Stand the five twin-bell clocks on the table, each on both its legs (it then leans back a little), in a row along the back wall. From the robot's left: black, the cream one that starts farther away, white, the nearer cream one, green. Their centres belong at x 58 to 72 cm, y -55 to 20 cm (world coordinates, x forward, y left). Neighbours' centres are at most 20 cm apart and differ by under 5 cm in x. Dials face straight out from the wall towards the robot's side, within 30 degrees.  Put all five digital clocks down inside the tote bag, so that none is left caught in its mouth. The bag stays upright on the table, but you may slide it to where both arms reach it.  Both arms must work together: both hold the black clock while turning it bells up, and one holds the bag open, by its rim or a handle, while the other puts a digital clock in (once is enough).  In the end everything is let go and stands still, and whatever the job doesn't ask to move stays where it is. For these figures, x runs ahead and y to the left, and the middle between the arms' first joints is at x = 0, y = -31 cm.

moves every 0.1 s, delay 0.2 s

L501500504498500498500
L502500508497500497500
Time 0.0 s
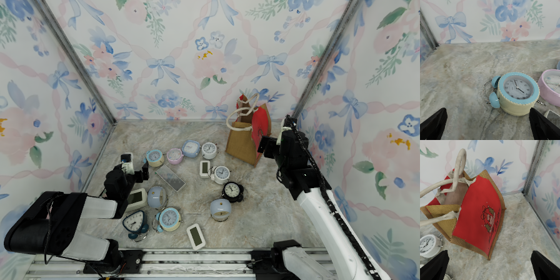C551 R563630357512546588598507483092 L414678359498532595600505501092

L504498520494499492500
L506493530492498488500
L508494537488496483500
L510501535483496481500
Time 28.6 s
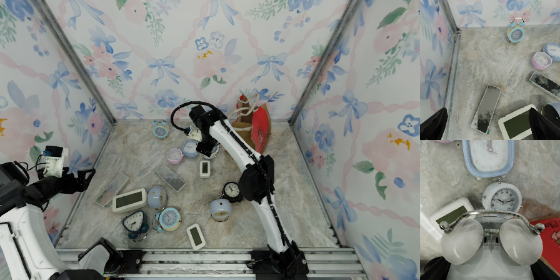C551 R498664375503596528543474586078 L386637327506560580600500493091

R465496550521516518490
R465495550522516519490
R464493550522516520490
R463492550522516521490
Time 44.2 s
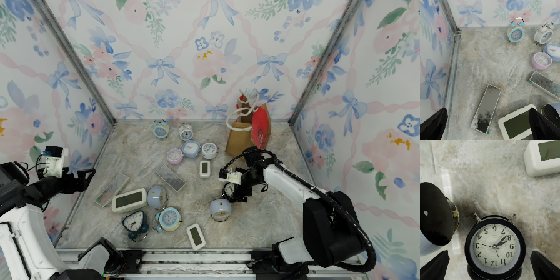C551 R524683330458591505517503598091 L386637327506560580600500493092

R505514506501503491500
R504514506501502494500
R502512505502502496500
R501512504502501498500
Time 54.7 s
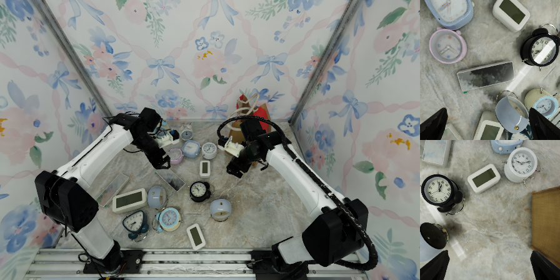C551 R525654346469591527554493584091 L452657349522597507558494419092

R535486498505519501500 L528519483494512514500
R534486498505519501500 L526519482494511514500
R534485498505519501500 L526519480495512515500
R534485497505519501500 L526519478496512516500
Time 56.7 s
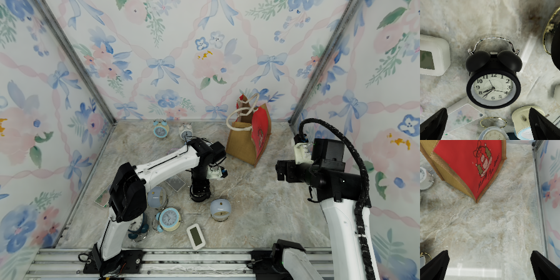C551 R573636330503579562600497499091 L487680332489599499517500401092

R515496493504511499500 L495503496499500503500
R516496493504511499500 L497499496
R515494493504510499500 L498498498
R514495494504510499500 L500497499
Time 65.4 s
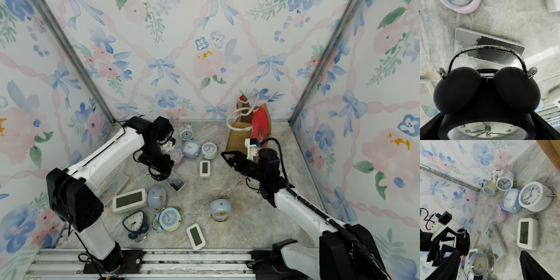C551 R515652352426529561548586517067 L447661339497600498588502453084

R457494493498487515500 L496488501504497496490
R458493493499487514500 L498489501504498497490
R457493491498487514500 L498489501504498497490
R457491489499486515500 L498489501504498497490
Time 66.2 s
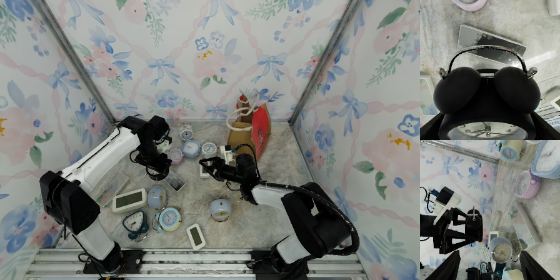C551 R490660346409518537524596513067 L445659339499600499591501458084

R462488495501492510500
R468487499502494508500 L500502500
R473486502502496507500
R477488503502498505500
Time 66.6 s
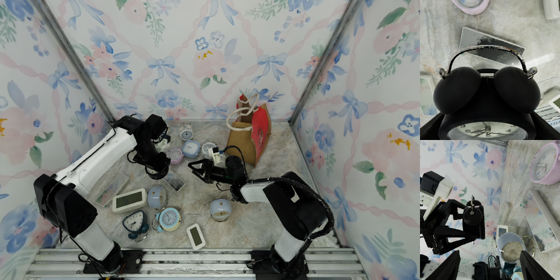C551 R478661343404512527516598511067 L445657339500600501591500458084

R481491502502499504500
R484493502502499503500
R486494504502500503500
R486494505501500503500
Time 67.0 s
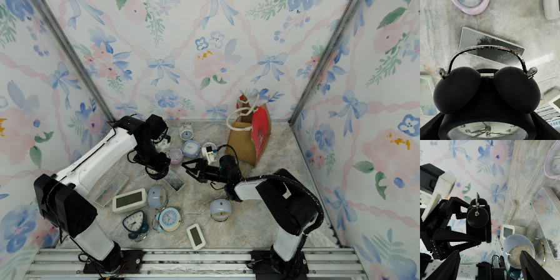C551 R472660342403509523512599512067 L445657339500600501591500458084

R485493505502500503500
R485493505502500502500
R487493505
R490494504
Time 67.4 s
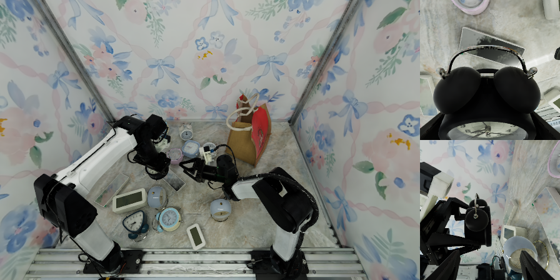C551 R470660343403509523512599512067 L445657339500600501591500459084

R492496503
R493498502
R493499502
R494499502
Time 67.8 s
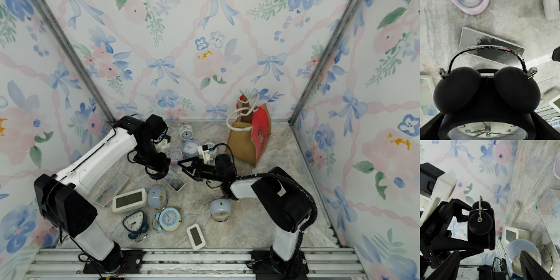C551 R468659344403507523511599513067 L445657339500600501591500459084

R494499502
R495498502
R497498501
R499498501
hold
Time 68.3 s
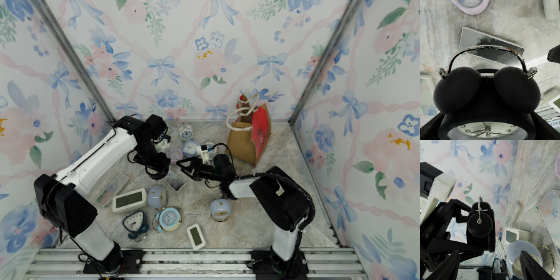C551 R467659344403507523511599514067 L445657339500600501591500459084

hold
R496498501
R493496502
R486493503
R481492504
R478496506
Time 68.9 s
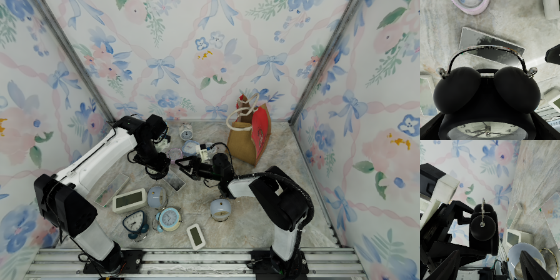C551 R465657345403506523510598515067 L445657339500600501591500459084

R479502506
R485507506497501498500
R488508503497501498500
R489505501
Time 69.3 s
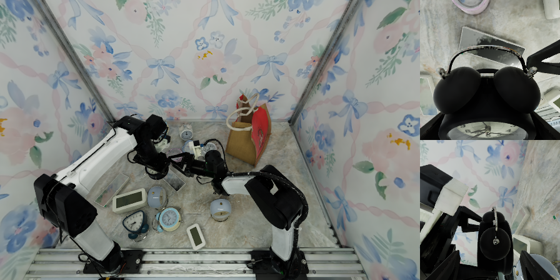C551 R458654347403505523509598516067 L445657339500600501591500458084

R489502501
R489501501
R490501499 L501500501
R490500498 L502500502
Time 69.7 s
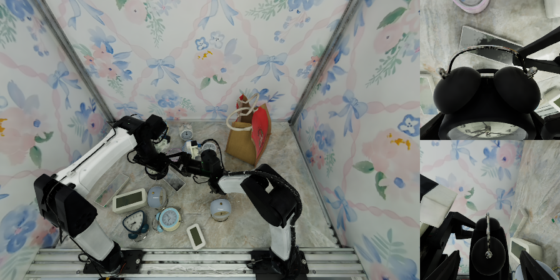C551 R455656349403506525510599514067 L445657339500600501591501459084

R489500497 L502500502
R490499496 L502500502
R492498494 L502500502
R494498493 L502500502
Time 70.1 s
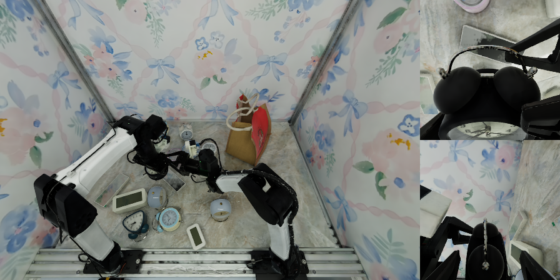C551 R454657350404507526511599513067 L445657339499600501591501459084

R495497492500497500500 L502500502
R495497492500497500460 L502500502
R495497492501497500460 L502500502
R497498495501497500477
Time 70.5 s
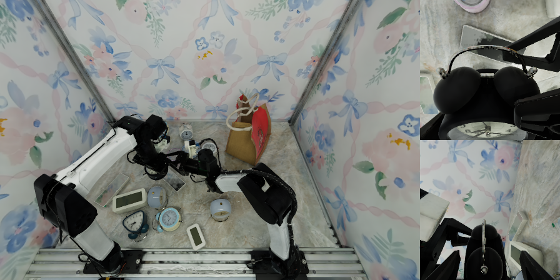C551 R453657350404507526511599513058 L445657339500600501591501459084

R498501495500498499484
R498501496500498499484
R498501496500498499484
R498501496
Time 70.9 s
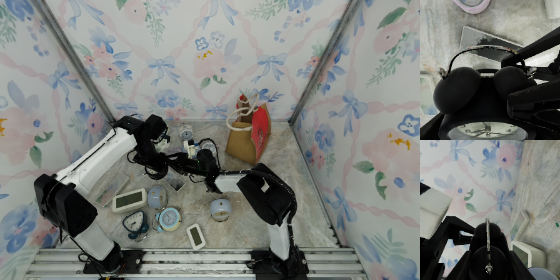C551 R452656350404506526510599513042 L445657339500600501591501459084

R499501496
R499501496
R499501496
R499501496
R499501496
R499501497
R499501496
R499501497
R499501497
R499501497
R499500497
R499500497
R500500497
R500500498
R500501498
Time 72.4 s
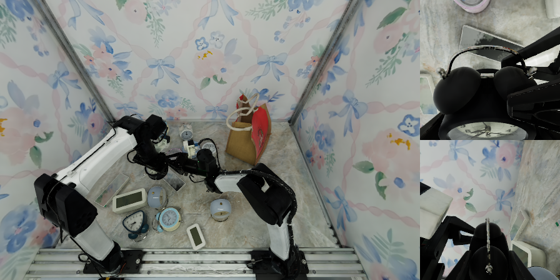C551 R452656350404507526510599513042 L445658339500600500591500459084

R499501498
R499501498
R500501498
hold
R500499499 L500499502
R500498499501499499490 L501498503502500499490
R501496500503499499490 L501496504504500499490
R501493501505499498490 L502494505506500498490
R501488503508499497490 L502491507509500497490
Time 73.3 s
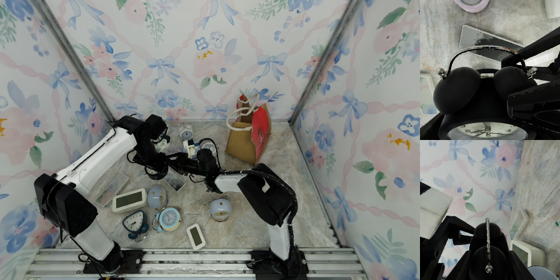C551 R452656349404507525511599513042 L445657339500600500591500459084

R502484504510499496490 L503487509511500495490
R502479506513499496490 L504483510515500494490
R503478506514499495490 L505482511516500493490
R503477507516499494490 L505482512518500492490
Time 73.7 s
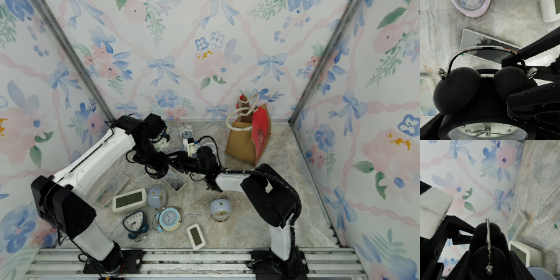C551 R453653350404509526514597518042 L445655340502600504591500459084

R504476508516499493490 L506481513519500492490
R505475508517499492490 L507480513520501491490
R505474508517500492490 L507479514520501491490
R506474508517500492490 L508479514520502491490
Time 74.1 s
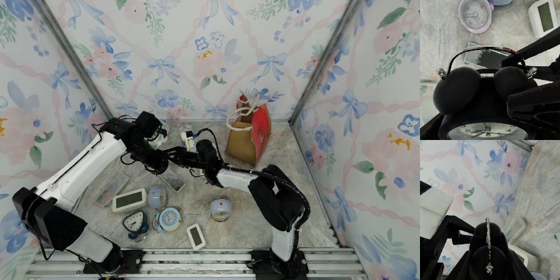C551 R453646352404511526519593532042 L446650342508598518592500460084

R505475507517501493490 L508479514520502491490
R505475507517501493490 L508479514520502491490
R505474507518501493490 L508478513521502491490
R505472507519501493490 L508476513522502491490
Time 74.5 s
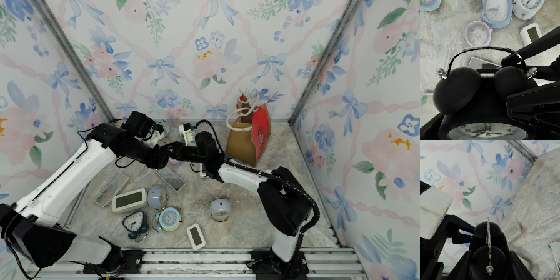C551 R453639353405515526526585547042 L447645343515593533592500460084

R505470507519502493490 L508474513522502491490
R505470506519502493490 L508473512522502491490
R505470504519502493490 L507473510522503491490
R504470502519502493490 L506473508522503491490
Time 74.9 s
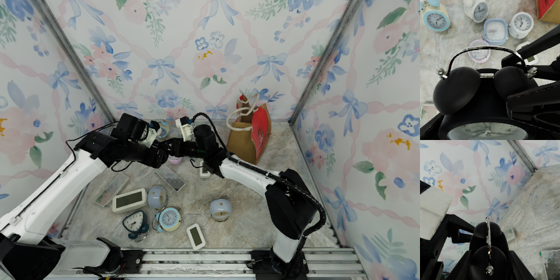C551 R454632354406518528532574560042 L448640345521585548592499461084

R503470501519502494490 L506472507522503491490
R503470501519502494490 L506471506522503491490
R503470500519502494490 L505471505523503491490
R502469499519502494490 L505470504523503491490
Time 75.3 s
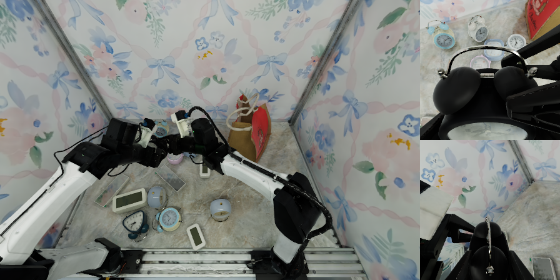C551 R453625353407521530536560571042 L448634346527575561592499461084

R502469497519502494490 L505470503523503491490
R502468496519502494490 L505469501523503491490
R502469496519502494490 L505469500523503491490
R501469494519502494490 L504469498523503491490
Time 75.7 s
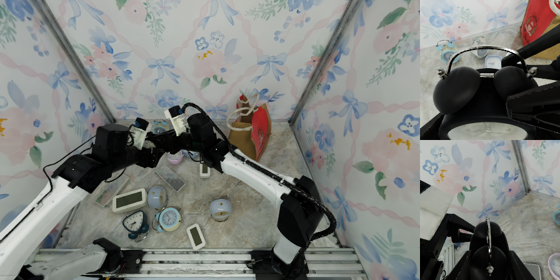C551 R452618351408522533540545580042 L448629346531561573592499461084

R501469493519502494490 L504469497523504492490
R501471493518502494490 L504470496522504492490
R501472493517502494490 L504471495521504493490
R501475494515502495490 L504473495519504494490
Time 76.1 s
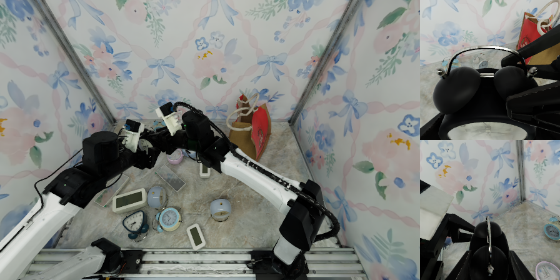C551 R451610348410523537542527587042 L447622345535546582592498462084

R501478494514502496490 L504476495518504494490
R502482495511502497490 L504480495515504495490
R502485497509502497490 L504483495514504496490
R503487498507502498490 L505485496511504497490
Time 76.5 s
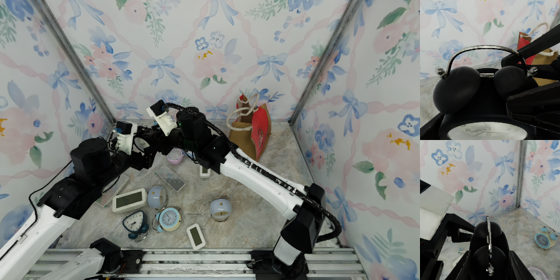C551 R450604345411523540543512589042 L446617343537532587592499461084

R503489499506501498490 L505487496510504497490
R503492501504501499490 L505490497508504498490
R503494502 L505492497507504498490
R503496502 L505494497506504499490
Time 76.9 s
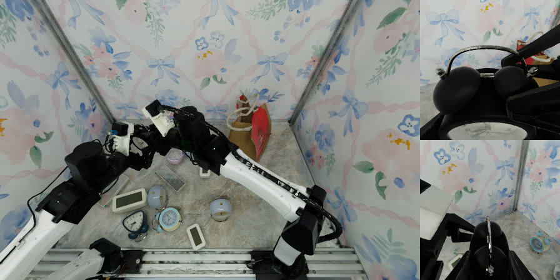C551 R449601343412522542544505590042 L446614343538525589592499461084

R503497502 L505495497505504499490
R503497502 L505495497505504499490
R503497502 L505495497505504499490
R503497502 L505495497505504499490
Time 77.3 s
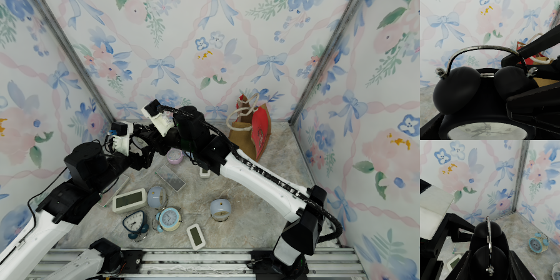C551 R449601343412522542544504590042 L446614343538524589592499461084

R503497502 L505495497504504499490
R503497502 L505495497503504500490
R503497502 L504495497502504500490
R503497502 L504495497502503500490
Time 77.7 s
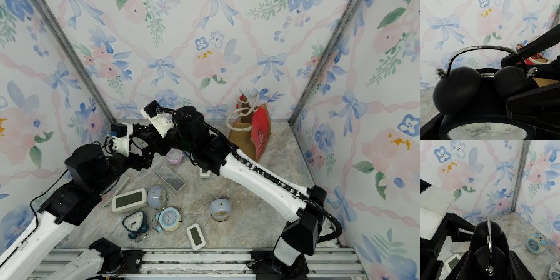C551 R449601343412523542544501590042 L446614343538522590592499461084

R503497502 L504495497502503500490
R503497502 L504495497502503500490
R502497502 L504495497502503500490
R502497502 L504495497502503500490
R502498502 L503496497502503500490
R501499502 L503497498
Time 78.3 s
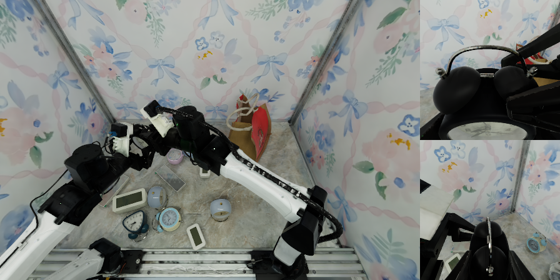C551 R449601343412523542544501590042 L446614343539521590592499461084

L503498498
L503499498
L503499499
L503499499
